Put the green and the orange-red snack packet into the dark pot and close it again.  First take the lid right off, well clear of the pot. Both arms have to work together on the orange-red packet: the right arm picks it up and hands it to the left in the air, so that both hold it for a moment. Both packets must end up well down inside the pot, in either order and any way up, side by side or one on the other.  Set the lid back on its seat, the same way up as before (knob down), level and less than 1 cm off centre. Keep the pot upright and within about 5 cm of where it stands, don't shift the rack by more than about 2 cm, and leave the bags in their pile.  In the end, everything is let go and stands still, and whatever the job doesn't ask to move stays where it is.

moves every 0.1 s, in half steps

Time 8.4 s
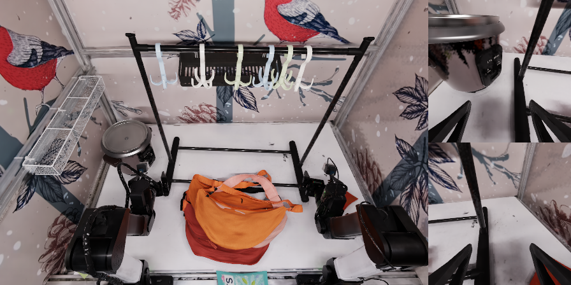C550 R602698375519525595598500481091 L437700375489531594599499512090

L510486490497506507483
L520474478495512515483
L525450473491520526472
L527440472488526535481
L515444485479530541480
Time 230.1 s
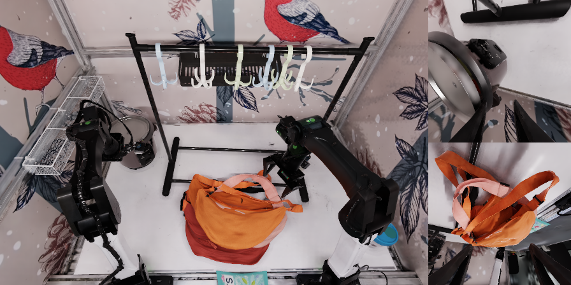C550 R550676349468593480551499414089 L410679384500592539500539408040

R501498494 L502488491
R503498493 L502488491
R503498493 L502488491
R503498493 L502492491
R503498493 L505498493
R503498493 L505502495
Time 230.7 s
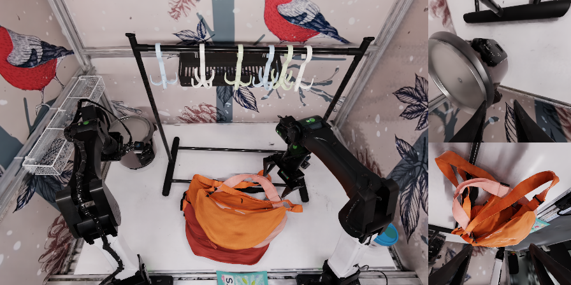C550 R550676349468593480551499414089 L409676383499591541500541409040

R503498493 L505504495
R503498493 L503506495
R503498493 L503506495
R503498493 L501506496
R503500493 L501506496
R503500493 L501506496
R503498493 L501504496
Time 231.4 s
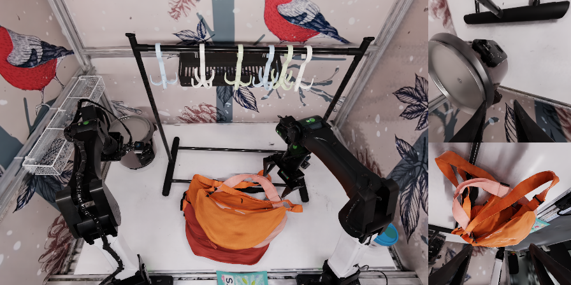C550 R550676349468593480551499414089 L410676383500591541500541409040

R503498493 L502504498
R503500493 L500504498
R503498493
R503500493
R503498493
R503500493
R503500493
R502498491
R502500491
R503500493 L500494490
R503498493 L502488479
R503500493 L505472462502500500505
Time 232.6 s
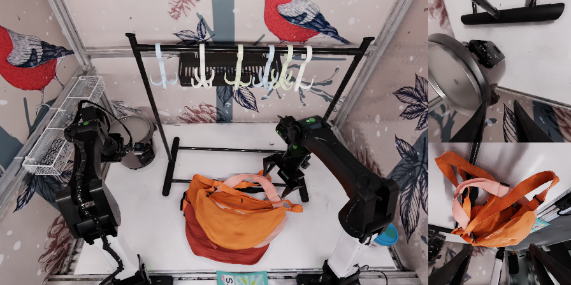C550 R550676349468593480551499414089 L410677381501592539501539408041

R503500493 L509456449508500500505
R503500493 L514438438515500501520
R503500493 L522432435520500500518
R503500493 L526432434522502500526
R503500493 L526438436524502499518
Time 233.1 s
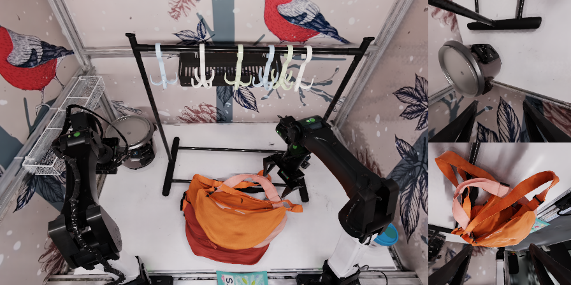C550 R550676349468593480551499414089 L413667368500588547501547412074

R501500494 L524446446522502500520
R503500493 L522452455518502501512
R503500493 L512468477514502499506
R503500493 L507484493508500498500
R503500493
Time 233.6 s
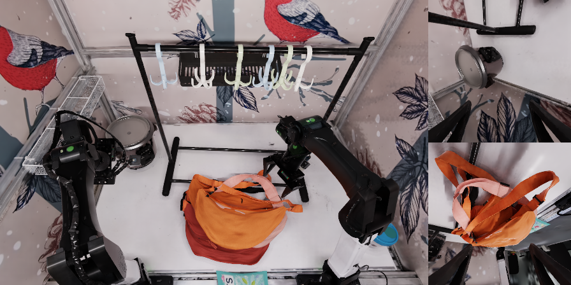C550 R550676349468593480551499414089 L416660360500584555500555416090

R503500493
R503498493 L501498504
R501500494 L501498504
R503500493 L501496504
R503500493 L499496504
R503500493 L499494504
R501500494 L499494504
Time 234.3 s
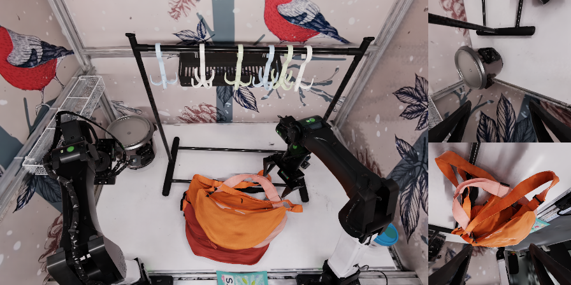C550 R550676349468593480551499414089 L416660360500584555501555416090

R503500493 L499496504
R503498493 L498496502
R503500493 L498496502
R503500493
R503500493
R503500493
R503500493
R503500493
R503500493
R503500493
R503500493
R503500493
R503500493
R503500493
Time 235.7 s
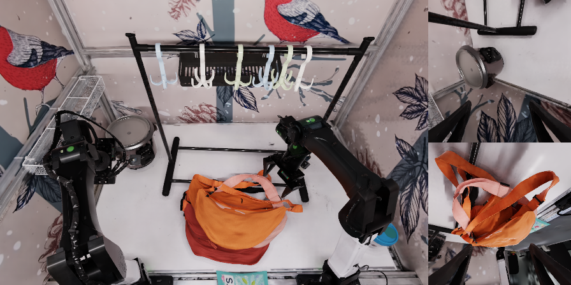C550 R550676349468593480551499414089 L416660361500583556501556417090

R503500493
R501500494
R501500494
R503500493
R503500493
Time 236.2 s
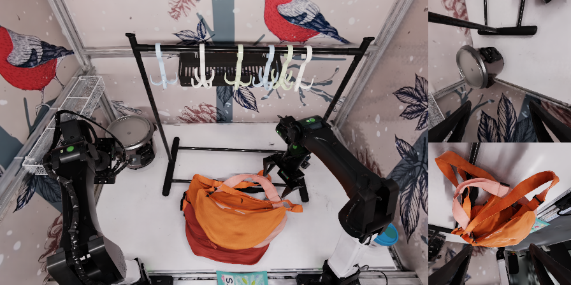C550 R550676349468593480551499414089 L416660361500583556501556417090

R503500493
R503500493
R503500493
R503498493
R503500493
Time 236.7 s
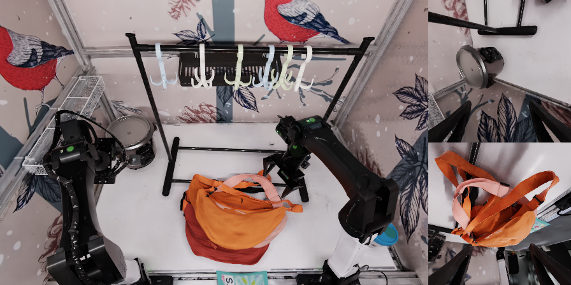C550 R550676349468593480551499414089 L416660361500583556501556417090

R503500493
R503498493
R503500493
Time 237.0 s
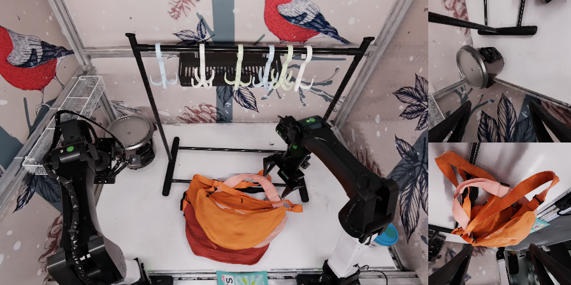C550 R550676349468593480551499414089 L416660361500583556501556417090

R503498493
done
